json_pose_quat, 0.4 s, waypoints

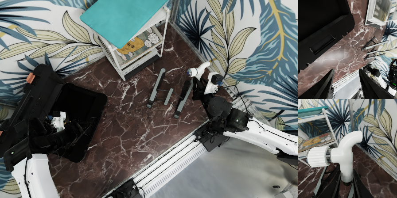R 250 -312 229, 91 -35 -23, -39 -91 -16, 28. L 352 229 189, 11 -57 -82, 10 -81 58, 55. Camera 177 24 814, 20 -16 -97, -56 -83 2
{"right": {"position": [0.250, -0.312, 0.229], "rotation": [0.061, 0.756, -0.207, 0.618], "gripper": 0.028}, "left": {"position": [0.352, 0.229, 0.189], "rotation": [0.300, 0.951, 0.065, 0.036], "gripper": 0.055}}

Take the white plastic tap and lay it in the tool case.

{"right": {"position": [0.273, -0.265, 0.260], "rotation": [0.048, 0.709, -0.023, 0.703], "gripper": 0.000}, "left": {"position": [0.341, 0.203, 0.201], "rotation": [0.348, 0.931, 0.110, -0.017], "gripper": 0.050}}
